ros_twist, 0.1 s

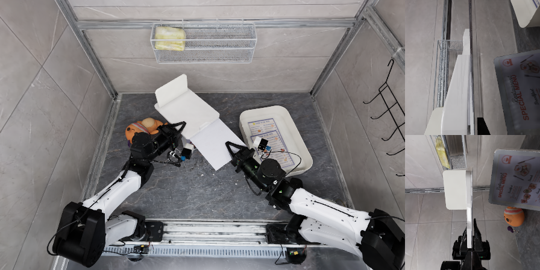R 260 -47 269, 78 62 -3, -4 1 -100, 0. L 342 123 271, 73 -68 -3, -4 0 -100, 14. Camera -104 28 932, 52 3 -85, 2 -100 -2

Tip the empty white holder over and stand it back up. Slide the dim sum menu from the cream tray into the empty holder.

right_twist: {linear: {x: 0.000, y: 0.000, z: 0.000}, angular: {x: 0.00, y: 0.00, z: 0.00}}
right_gripper: {position: 0.000}
left_twist: {linear: {x: -0.005, y: -0.003, z: 0.012}, angular: {x: -0.01, y: -0.06, z: -0.02}}
left_gripper: {position: 0.000}
